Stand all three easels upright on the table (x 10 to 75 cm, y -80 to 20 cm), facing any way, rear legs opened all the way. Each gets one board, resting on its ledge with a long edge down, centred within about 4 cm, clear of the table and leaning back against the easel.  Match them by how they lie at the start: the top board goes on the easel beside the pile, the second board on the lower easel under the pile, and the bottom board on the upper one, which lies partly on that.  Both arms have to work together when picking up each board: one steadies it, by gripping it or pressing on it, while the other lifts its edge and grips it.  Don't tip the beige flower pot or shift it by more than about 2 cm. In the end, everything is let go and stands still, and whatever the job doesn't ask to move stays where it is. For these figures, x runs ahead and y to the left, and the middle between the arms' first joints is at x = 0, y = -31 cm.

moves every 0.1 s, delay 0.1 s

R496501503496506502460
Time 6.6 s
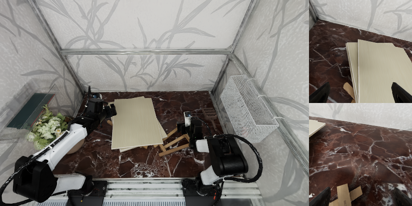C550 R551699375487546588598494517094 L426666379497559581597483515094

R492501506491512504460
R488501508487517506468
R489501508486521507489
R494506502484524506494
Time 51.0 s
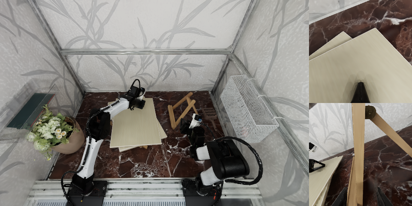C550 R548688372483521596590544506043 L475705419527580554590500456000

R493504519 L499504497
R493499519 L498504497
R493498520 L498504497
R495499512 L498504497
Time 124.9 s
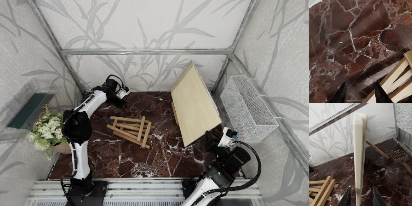C550 R571656330494518598591540498032 L446690402532590531574496432043

R496483493503501499500 L524502489508529494500
R490487497503497500500 L525502487508530494500
R491487498503497500500 L526502487508530494500
R492486498503497500500 L526503485508530494500
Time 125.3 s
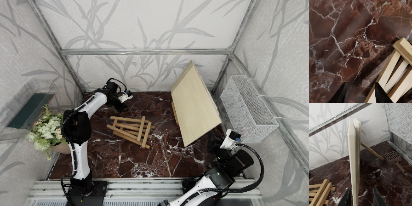C550 R572656329497518598592540495032 L450693398541588525557497418043

R493487498503498500500 L526504484507530493500
R494488499 L526505483507530493500
R497492499 L524505483507528493500
R499496500 L520506485505522494500
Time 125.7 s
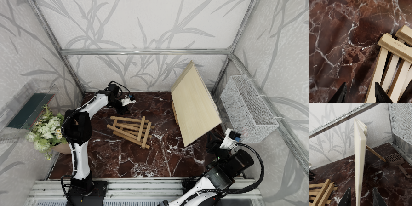C550 R570653329495516599592539498032 L455694393550585518533500406043

R501498500 L518506486504519494500
L516505489503517494500
L515505490503515495500
L515506489502514495500
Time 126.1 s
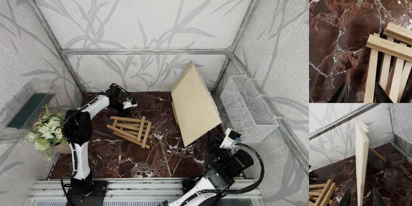C550 R570652329494515599591540499032 L459695390555583512515505401043

L512507490500511496500
L512508490499510496500
L511509490499510496500
L512510489498510496500
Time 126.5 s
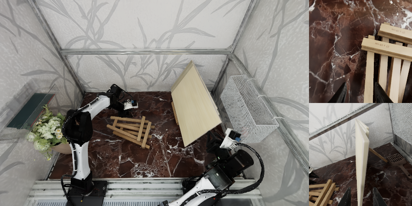C550 R570652329494515599592540499032 L460696388557582510508507401043

L511511489498509496500
L509511490496507496500
L507511491496505496500
L506511492495504497500
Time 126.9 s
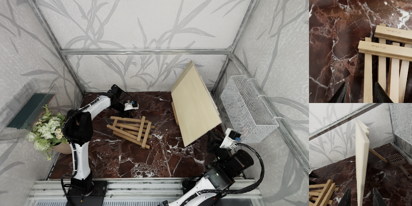C550 R570652329494515599592540499032 L462695387558581509502510400043

L506511493495503497500
L505511493495502497500
L505511494495502498500
L503509495496501499500
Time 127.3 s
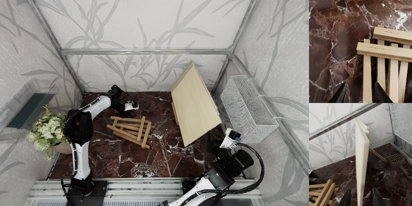C550 R570652329494515599592540499032 L463696387560580507500509400043

L502506496
L501501499
hold
hold
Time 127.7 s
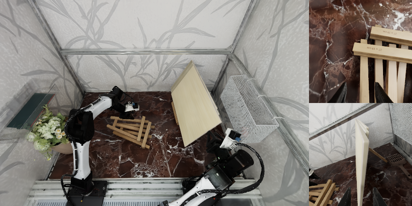C550 R570652329494515599592540499032 L463698386560580504499506400043

hold
L501509499500500500489
L502518498500500501489
L503525498500500501494
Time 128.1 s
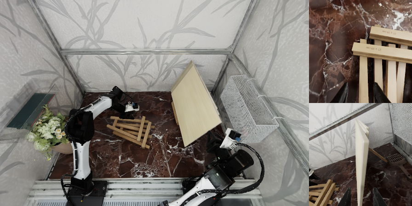C550 R570652329494515599592540499032 L463699385560580503499505400036

L505527500
L503518504
L501510507503498501500
L504506509503498501500
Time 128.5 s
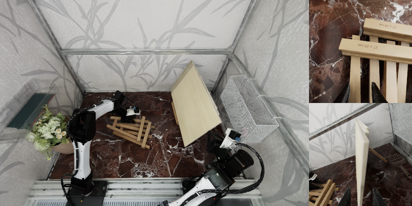C550 R570652329494515599592540499032 L464707382560580500497502400033

L506509508503498501500
L508514507
L509517506
L508518507501497501500
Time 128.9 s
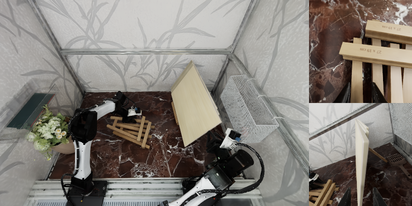C550 R570652329494515599592540499032 L467709383560580501497504400033

L508518507501497501500
L504512508502497502500
L501508507502497502500
L499504506501497502500
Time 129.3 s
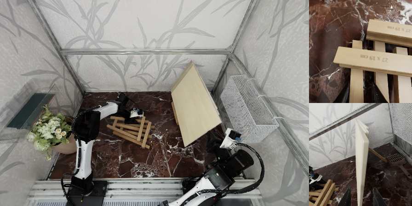C550 R570652329494515599592540499032 L470713383561579501497504400033

L497504505501497502500
L497504505501498502475
L497504505501498502475
L497504504501498502487
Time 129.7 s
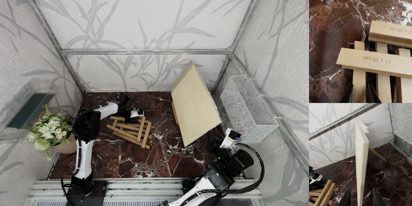C550 R570652329494515599592540499032 L470713384561579502498504400019

L496504502500498502492
L497504502500498502491
L497504502500499502491
L497503502
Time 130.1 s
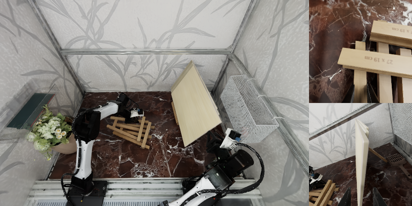C550 R570652329494515599592540499032 L470713384561579502498504400017

L497504502
L490497503
L483490504
L483477502
L481463503
L482459500497495501490
L488455497493492498490
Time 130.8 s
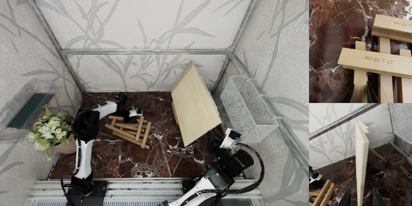C550 R570652329494515599592540499032 L466712385558582502500503400018

L495454493490488495490
L499452491487484493490
L500452492486481493490
L500451493486479492490
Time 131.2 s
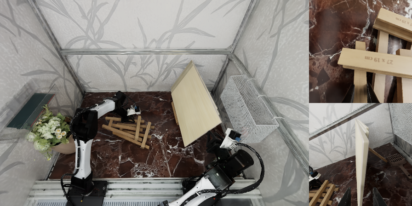C550 R570652329494515599592540499032 L462710383555584498513490401018

L501451493486478491490
L502452493486478491490
L502453492485478490490
L503456490484478490490
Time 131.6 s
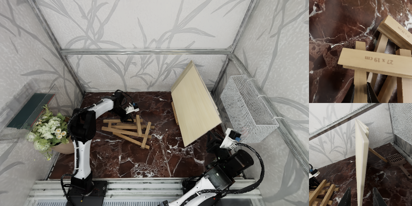C550 R570652329494515599592540499032 L460707381554584497534475409018

L503457488483478489490
L504457488483478489490
L504457487482478488490
L505458486482479488490
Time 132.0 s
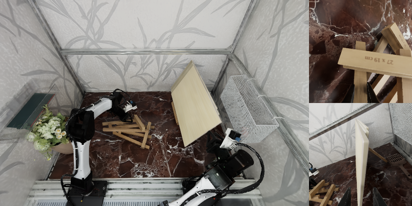C550 R570652329494515599592540499032 L459705380554584496554461425018

L505459485482479488490
L505459485482478488490
L505458485482478488490
L505457486483478488490
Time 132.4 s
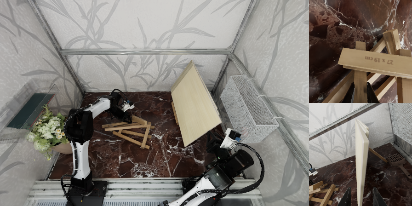C550 R570652329494515599592540499032 L457704377556582493568449447018

L505457487483478488490
L505458487483478488490
R485496498501494499514 L506459488484480488490
R470492496502489498514 L506459489485481488490
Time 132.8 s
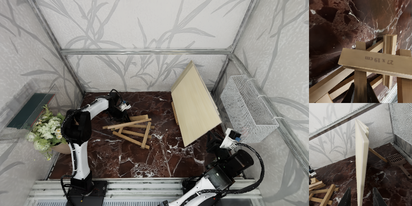C550 R570652329494515599592540499035 L456702374558581491577442473018

R462490494503486498508 L506460490488484488490
R457487495504482497500 L506460489487483488490
R461488498503482498500 L505459488486482488490
R464490505503480499500 L505458488485480488490
